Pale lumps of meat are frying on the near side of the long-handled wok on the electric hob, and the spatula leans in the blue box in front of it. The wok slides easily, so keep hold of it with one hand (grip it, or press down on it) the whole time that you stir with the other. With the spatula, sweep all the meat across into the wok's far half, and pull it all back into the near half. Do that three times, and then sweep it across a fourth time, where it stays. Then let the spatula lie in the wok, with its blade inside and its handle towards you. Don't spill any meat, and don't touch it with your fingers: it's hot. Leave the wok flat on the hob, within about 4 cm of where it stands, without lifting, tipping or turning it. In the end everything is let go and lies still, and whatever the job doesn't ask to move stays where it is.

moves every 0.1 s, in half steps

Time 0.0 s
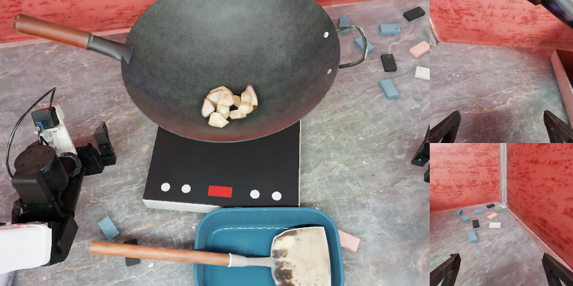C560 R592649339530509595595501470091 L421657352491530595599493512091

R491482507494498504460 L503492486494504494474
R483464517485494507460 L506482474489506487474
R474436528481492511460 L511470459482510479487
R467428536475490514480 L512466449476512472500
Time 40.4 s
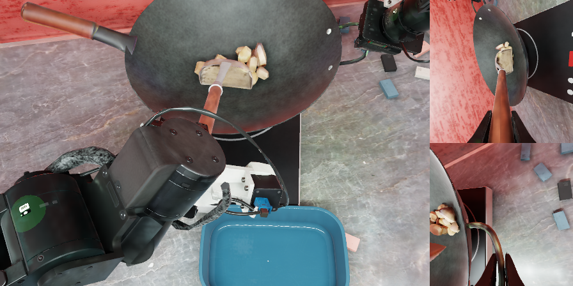C560 R554639379475586544594532490007 L487606316524556580480583448020

R502498494500494496493 L544468495489446465490
R502498494500494496493 L550490502486444469490
R502498494500494496493 L552504500488448471490
R502498494500494496493 L552508496490452471490
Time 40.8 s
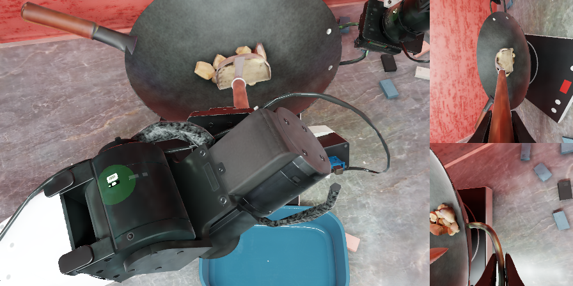C560 R554639379475586544594532490007 L501601316515556581511581442020

R502498494500494496493 L546512499490460475490
R502498494500494496493 L544514503490468477490
R502498494500494496493 L523534508485488487490
R502498494500494496493 L505550508480506495490
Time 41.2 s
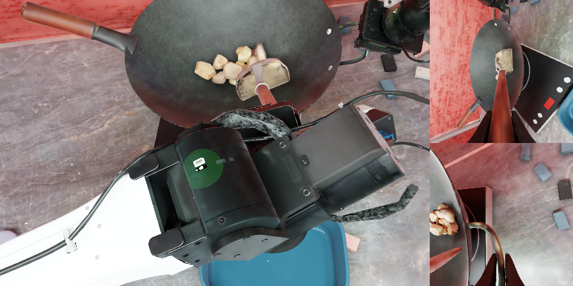C560 R554639379475586543594532490007 L510603317512559580528576441020

R502498494500494496493 L486550521492512503490
R502498494500494496493 L475542534506512506490
R502498496500494496493 L469540542515514511490
R502498496500494496493 L462536551523514516490
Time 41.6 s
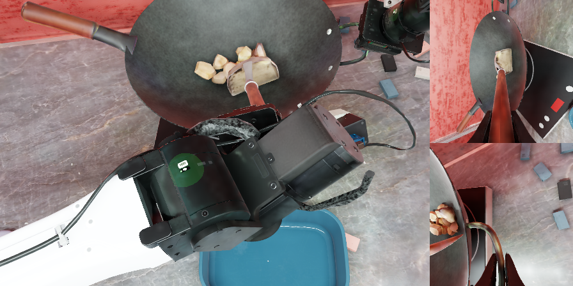C560 R554639379475587543594532490007 L506609322512556582523579443020

R502498496500494496493 L469526544519510513490
R500498496500494496493 L458524551519502517490
R500498496500494496493 L445530566522494522490
R502498496500494496493 L447526564521490520490
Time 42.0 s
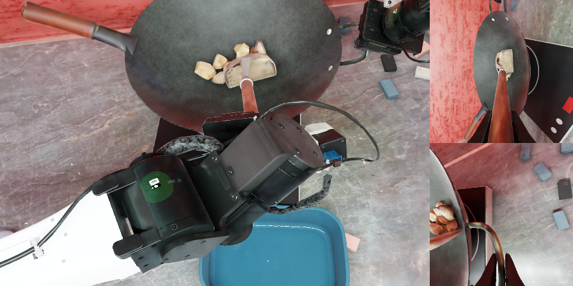C560 R554639379475587543594532490007 L503612323517552584515583446020

R502498496500494496493 L449516562516482521490
R502498496500494496493 L453506563514474523490
R500498496500494496493 L476468532521482520490
R500498496500494496493 L496432502525494514490
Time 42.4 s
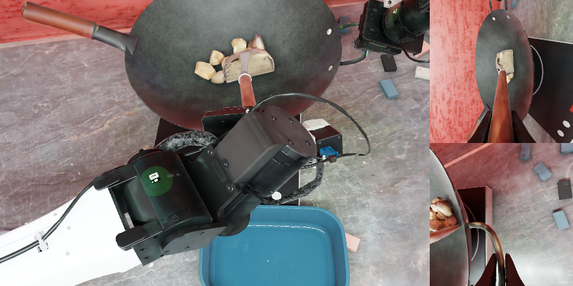C560 R554639379475587543594532490007 L502613326517551584512584447020

R500498496500494496493 L485426519525494514490
R500498496500494496493 L473422538525492510490
R502498496500494496493 L466432554522490504490
R502498496500494496493 L466448554518490503490
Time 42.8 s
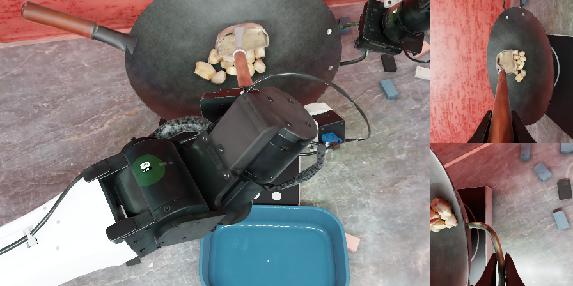C560 R554639379475587543594532490007 L501605330513545588508589454020

R500498496500494496493 L477466538512496505490
R502498496500494496493 L490474527508502503490
R500498496500494496493 L494476522506502500490
R500498496502494496493 L496478522
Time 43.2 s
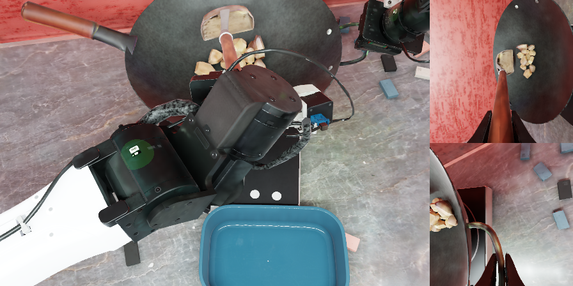C560 R554639378475587543594532490007 L498602334510542590506590457020

R502498496502494496493 L498480520
R502498496500494496493 L500484520502506498490
R500498494500494496493 L505490516502506498490
R500498496500494496493 L507494511500506500490
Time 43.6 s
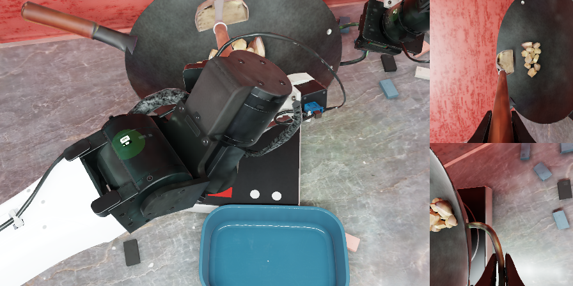C560 R554639378475587543594532490007 L496600336509541591506591458020

R500498496500494496493 L510496507500506498490
R502498496502494496493 L512496505500506498490
R502498496502494496493 L510498505500506498490
R500498496502494496493 L510498505500506498490
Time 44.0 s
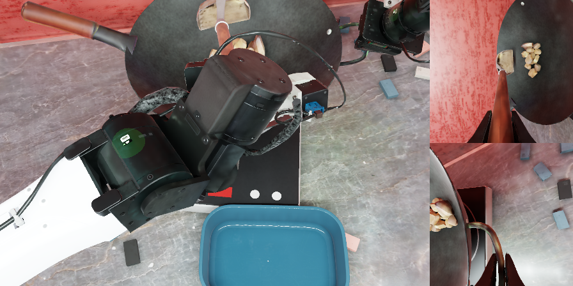C560 R554639378475587543594532490007 L497600336510541591505591458020

R500498494500494496493 L508498505
R502500494500494496493 L506498504
R502498494500494496493 L504500502
R502498496500494496493
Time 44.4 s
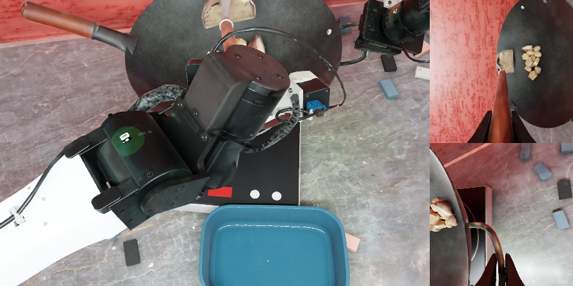C560 R554639378475587543594532490007 L498600337512541590505591458020

R500498496500494496493
R500498496502494496493
R502498496502494496493
R502498496502494496493
R500498494500494496493 L497506484493502514490
R500500494500494496493 L496512468486508529490
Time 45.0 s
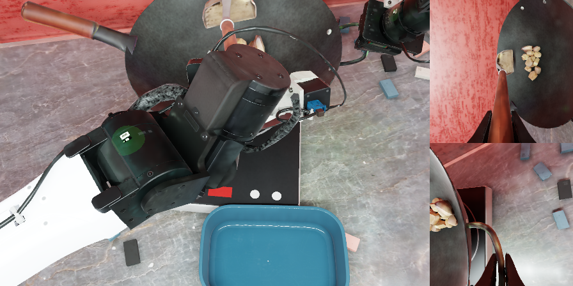C560 R554639378475587543594532490007 L498599337512542590504590457020

R500498494500494496493 L491506439477514538490
R500498496500494496493 L480502416473520542490
R502498496502494496493 L478506424475518536490
R500498496502494496493 L471528436467518534490
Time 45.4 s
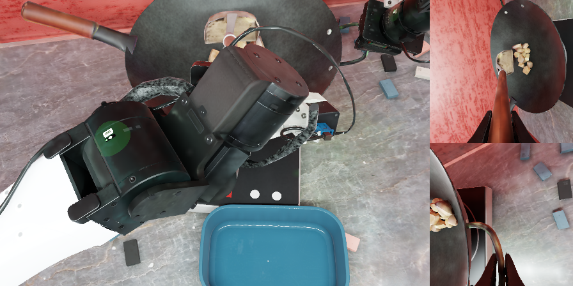C560 R554639378475587543594532490007 L498596328514551585489586450020

R500498496502494496493 L466548443462516531490
R500498494500494496493 L471554458462514527490
R502500494500494496493 L478558470464512521490
R502498494500494496493 L484560495471506514490
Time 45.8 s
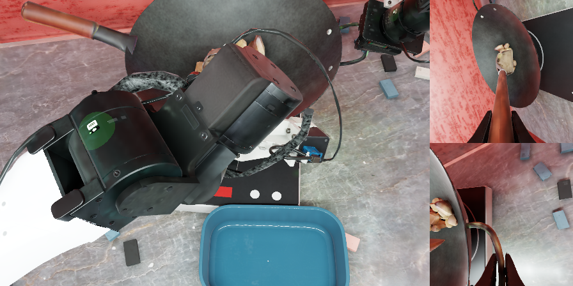C560 R554639378475587543594532490007 L496601324515564575478576439020

R500498496500494496493 L487558511477502506490
R500498496502494496493 L494542522502498500490
R500498496502494496493 L504532526522496498490
R500498496502494496493 L502534530534494497490
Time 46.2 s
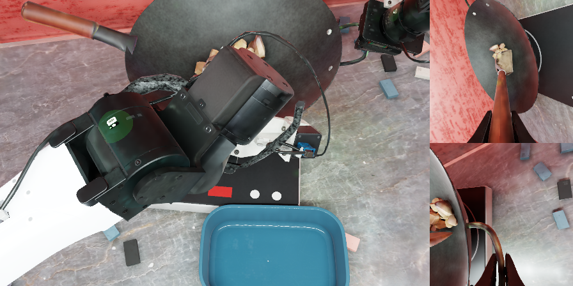C560 R554639378475587543594532490007 L496608328514563576480577440020

R502498496500494496493 L493534534538490497490
R502500494500494496493 L486516527530490500490
R500498494500494496493 L484500529522490504490
R500498496502494496493 L485464507523494508490
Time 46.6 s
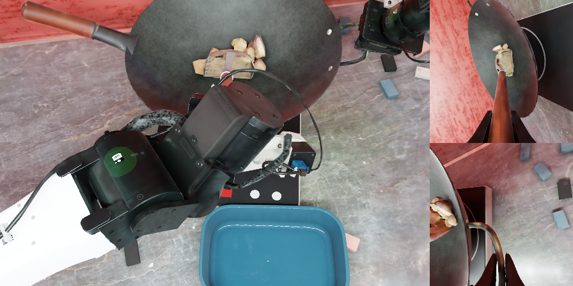C560 R554639378475587543594532490007 L495612327516558580479581446020

R500498496502494496493 L482436479527498510490
R500498496502494496493 L486412499529496508490
R502498494500494496493 L484390527530492504490
R502500494500494496493 L484400531524492498490
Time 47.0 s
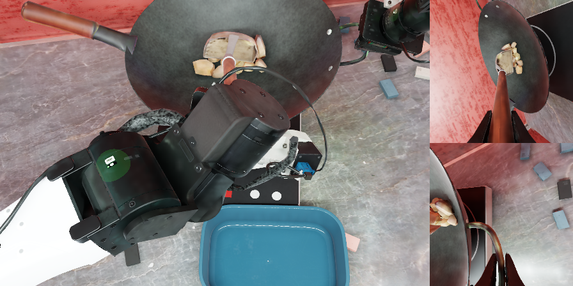C560 R554639378475587543594532490007 L496602327517550585476586454020

R500498494500494496493 L482436525516492499490
R500498496500494496493 L483490509505494508490
R502498496502494496493 L488510499501496510490
R500498496502494496493 L488510499501496510490
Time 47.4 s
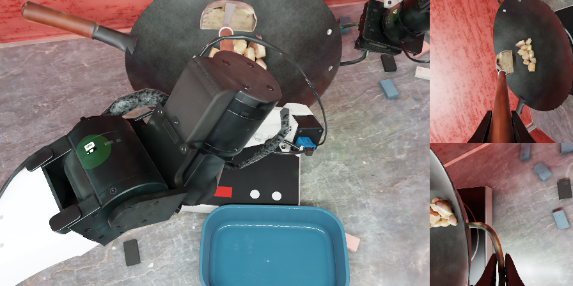C560 R554639378475587543594532490007 L496597330517546587479588458020

R500498496502494496493 L488510499499496508490
R500498496500494496493 L488510499499496508490
R500500494500494496493 L492510497500498506490
R502498494500494496493 L494510498
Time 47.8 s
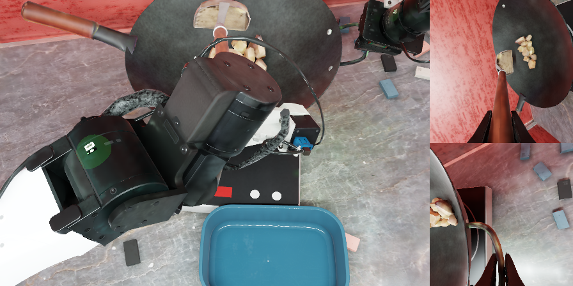C560 R554639378475587543594532490007 L495597330514546588477588458020

R502498496502494496493 L496508498
R500498496502494496493 L498504498
R500498496502494496493
R502498496500494496493
R502500494500494496493
R500498494500494496493 L501494512499506484490
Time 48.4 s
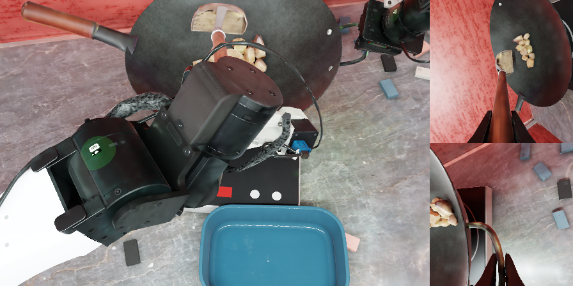C560 R554639378475587543594532490007 L494598330513546588475587458020

R500498496502494496493 L502488526500512468490
R500498496502494496493 L499484544500518452490
R500498496502494496493 L500472550501522440490
R500498496500494496493 L505472561499526436490
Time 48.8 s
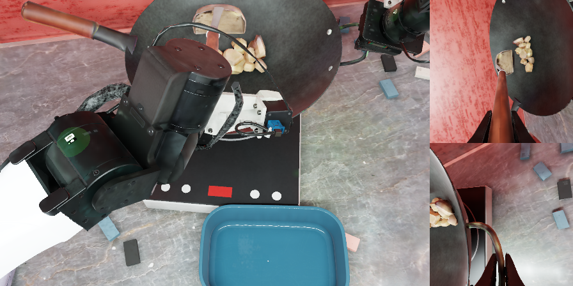C560 R554639378475587543594532490007 L489602338521547586488588455020

R500500494500494496493 L513480567495528433490
R502498496500494496493 L524480550496526446490
R500498496502494496493 L523490546495524454490
R500498496502494496493 L518500548493522459490
